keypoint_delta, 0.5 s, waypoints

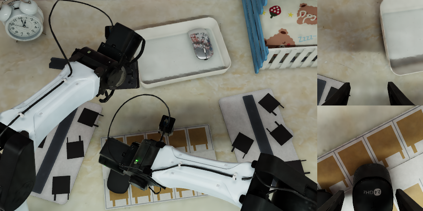R 5 833 201, 13 93 34, 94 -1 -33, 76. L -97 768 407, 1 90 43, 100 -3 5, 56. Camera 868, 1 92 39, 100 -1 0

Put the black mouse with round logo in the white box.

R502513499529500491471501509 L450485455521496494513499513
